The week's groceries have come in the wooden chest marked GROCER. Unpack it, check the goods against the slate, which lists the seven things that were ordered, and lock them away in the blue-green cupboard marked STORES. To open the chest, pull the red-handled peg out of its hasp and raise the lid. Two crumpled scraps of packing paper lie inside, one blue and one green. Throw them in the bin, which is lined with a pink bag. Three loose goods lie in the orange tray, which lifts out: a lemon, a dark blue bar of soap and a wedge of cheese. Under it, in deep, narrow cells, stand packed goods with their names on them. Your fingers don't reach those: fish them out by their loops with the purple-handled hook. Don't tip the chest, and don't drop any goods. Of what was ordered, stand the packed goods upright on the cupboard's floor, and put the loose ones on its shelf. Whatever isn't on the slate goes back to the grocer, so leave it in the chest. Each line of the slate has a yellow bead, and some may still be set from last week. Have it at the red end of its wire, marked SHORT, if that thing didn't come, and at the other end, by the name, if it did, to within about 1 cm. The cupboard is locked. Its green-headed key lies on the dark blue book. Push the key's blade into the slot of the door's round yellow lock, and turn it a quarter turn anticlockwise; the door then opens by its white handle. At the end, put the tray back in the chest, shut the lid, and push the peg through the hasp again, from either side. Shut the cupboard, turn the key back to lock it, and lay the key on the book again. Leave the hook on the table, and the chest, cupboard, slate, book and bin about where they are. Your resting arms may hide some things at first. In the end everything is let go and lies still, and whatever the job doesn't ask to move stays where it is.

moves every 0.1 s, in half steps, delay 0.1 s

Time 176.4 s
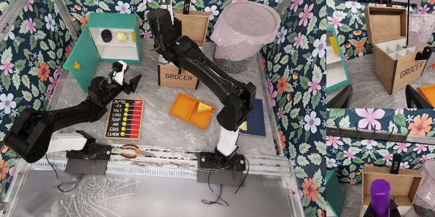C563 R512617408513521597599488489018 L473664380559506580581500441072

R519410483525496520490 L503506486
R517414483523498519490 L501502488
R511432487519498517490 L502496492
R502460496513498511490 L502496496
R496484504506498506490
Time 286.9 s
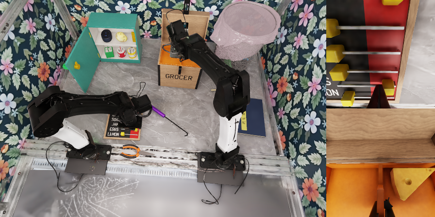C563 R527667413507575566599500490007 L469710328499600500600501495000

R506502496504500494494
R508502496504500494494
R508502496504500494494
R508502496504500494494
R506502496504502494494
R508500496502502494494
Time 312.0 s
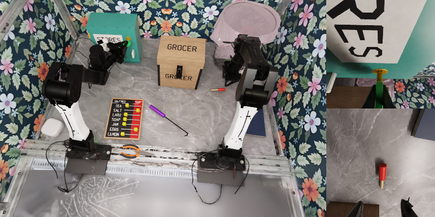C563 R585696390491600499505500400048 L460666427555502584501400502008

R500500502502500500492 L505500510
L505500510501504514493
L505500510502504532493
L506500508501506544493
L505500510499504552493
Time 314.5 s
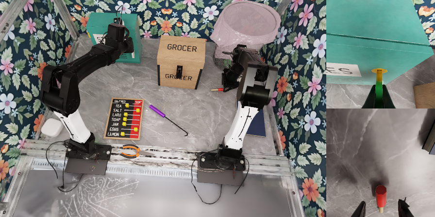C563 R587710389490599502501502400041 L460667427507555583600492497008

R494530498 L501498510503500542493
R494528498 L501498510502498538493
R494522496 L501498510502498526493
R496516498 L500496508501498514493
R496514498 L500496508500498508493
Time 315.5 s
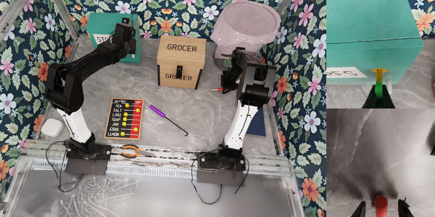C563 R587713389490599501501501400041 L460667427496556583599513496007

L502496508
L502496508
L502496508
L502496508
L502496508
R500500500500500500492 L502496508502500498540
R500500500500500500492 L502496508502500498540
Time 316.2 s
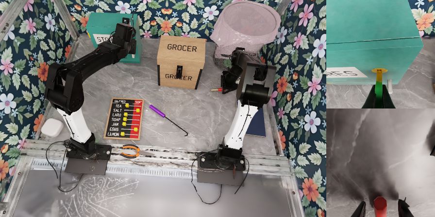C563 R587714389490599501501501400037 L460668427495557582599514496018

R500500500500500500484 L502490508504500496531
R500500500500500500484 L502458508513500491500
R500500500500500500484 L503446510517500489500
R500500500500500500487 L502448508515498489500
R500500500500500500490 L502452506513498489500
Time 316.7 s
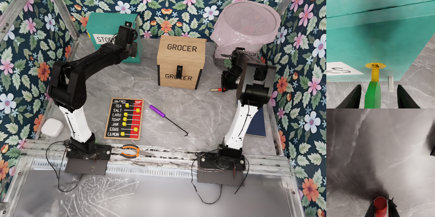C563 R587714389490599501501501400015 L460672427494559580598517495049

R500500500500500500490 L502458504511500491500
R500500500500500500494 L502470504508500494500
R500500500500500500494 L502486502504500496500
R500500500500500500494
L502508500
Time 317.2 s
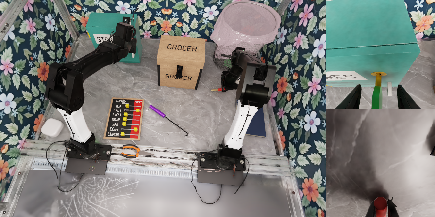C563 R587714389490599501501501400014 L460666428496555584599514496049

L502508500
L502506498
L503492476
L501478454
L498466430500504500500
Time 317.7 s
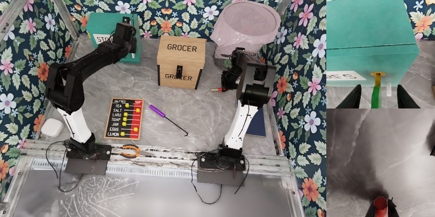C563 R587714389490599501501501400014 L461664427497554584599512496049

L495468410498510500500
L490490427496508504500
L476508433494514502500
L464526434494522502500
L460532434494526502500
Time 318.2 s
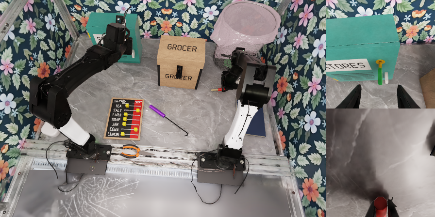C563 R587714389490599501501501400014 L459655413504551586599508490049

L443520451500522500500
L440514468506520498500
L434526476504520498500
L433536480504520498500
L437534484504520496500
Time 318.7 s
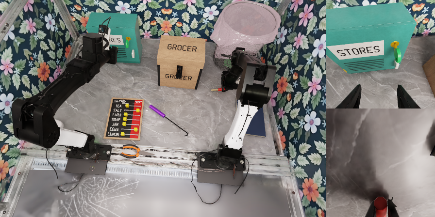C563 R587714389490599501501501400014 L442657405512548587599505484049

L443530483504520496500
L467522488504518498500
L477520491504518498500
L482522493504516498500
L475526491502512498500
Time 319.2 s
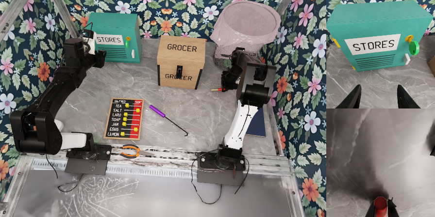C563 R587714389490599501501501400014 L431658403518545587598501479049

L477526491500510500500
L486522493500510500500
L488520495500510502500
L488522495500510502500
L488524493500508502500
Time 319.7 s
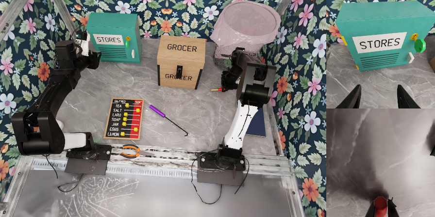C563 R587714389490599501501501400014 L426659402520543588597499478049

L488526493500508500500
L490526493498508500500
L496522494498506502500
L502520496498506502500
L504520496498506502500
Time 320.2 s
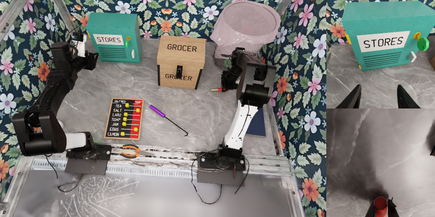C563 R587714389490599501501501400014 L424660402522543588597499476049

L504522496498506502500
L502522496
L502522496
L500520496
L500512500
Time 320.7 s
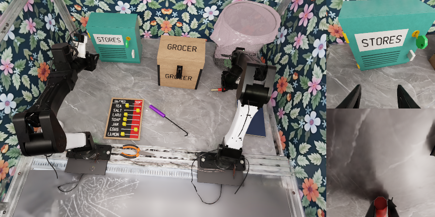C563 R587714389490599501501501400014 L424661401524543587597499474049

L500508500
L500506502
L500506500
L498506500
L498506500
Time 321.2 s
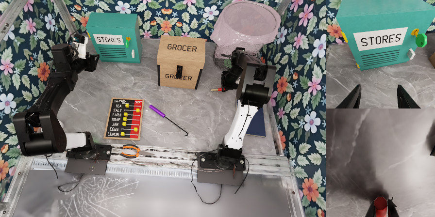C563 R587714389490599501501501400014 L424662401524543587597500474049

L498506502
L500504502
L500504502
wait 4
R498470500
R496442498
R482416493514500501490
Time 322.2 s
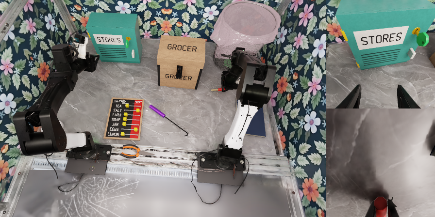C563 R587713389490599500500500400014 L424662401524543587597499474049

R469396490530500502490
R453392483544500501490
R443398487554500503490
R440414498558500502490
R442424506560500504490
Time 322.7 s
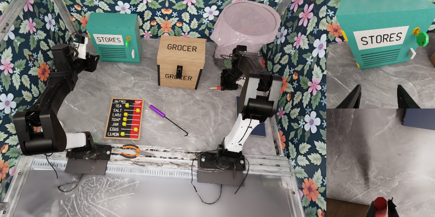C563 R579698381489598518500518402014 L424662401524543587597499474049

R445422513564502504490
R447416519566502504490
R447410525568502506490
R450408529570502506490
R452406531570502506490
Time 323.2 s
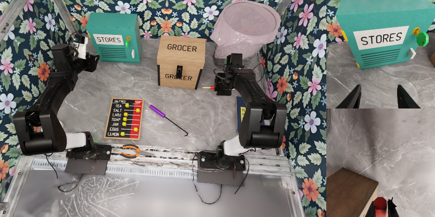C563 R568689377487587547499548412014 L424662401524543587597499474049

R454404531570502504490
R456396537572504504490
R460392538572506502490
R462388540574506503490
R463384542574506503490
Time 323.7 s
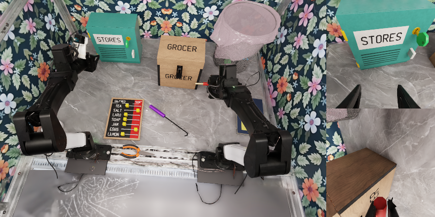C563 R558680377483568572499573431014 L424662401524543587597499474049

R459396543564508504490
R459406545554508503490
R472418540542508503490
R480434537534510504490
R482446533526510502490
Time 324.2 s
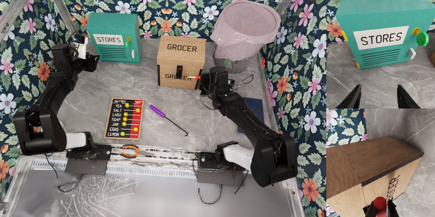C563 R550673381483552584498585447014 L424662401524543587597499474049

R476450530524506503490
R484448527524506505490
R488440527524506505490
R488438527524506505490
R482440527524504505490
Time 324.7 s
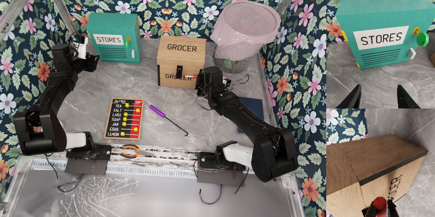C563 R546675382484552584499585447014 L424662401524543587597499474049

R480438529524504505490
R480434531524504507490
R484430531526504506490
R490428529526504506490
R492428527526504506490
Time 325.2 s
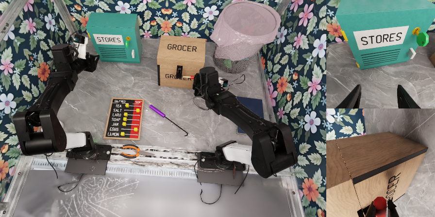C563 R544676382485553584499584446014 L424662401524543587597499474049

R494430526524504507490
R493430524524504507490
R493430524524502507490
R493438522522502505490
R495456514516502503490
